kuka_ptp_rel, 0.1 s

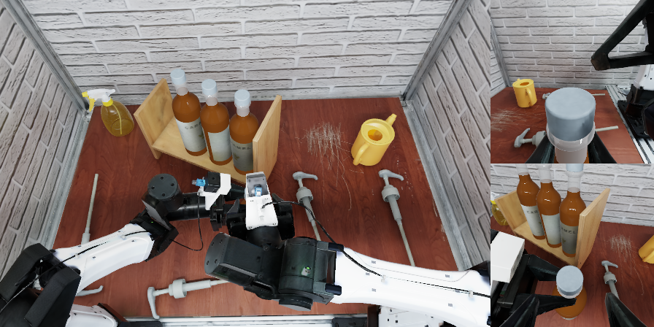R joints 78 80 80 -55 59 49, 211 -31 313, 89 10 -44, 12 -99 3, 64. L joints -33 86 37 49 52 0, 246 -21 248, 6 -100 0, -100 -6 1, 29. Camera -49 -22 892, 52 2 -86, -2 -100 -3

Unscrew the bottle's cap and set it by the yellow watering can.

R: PTP_REL {A1 -1.75, A2 -0.09, A3 -1.54, A4 3.67, A5 -1.22, A6 -2.77}
R: GRIP(63.7)
L: PTP_REL {A1 0.08, A2 -0.05, A3 -0.04, A4 -0.02, A5 0.09, A6 0.00}
L: GRIP(0.0)
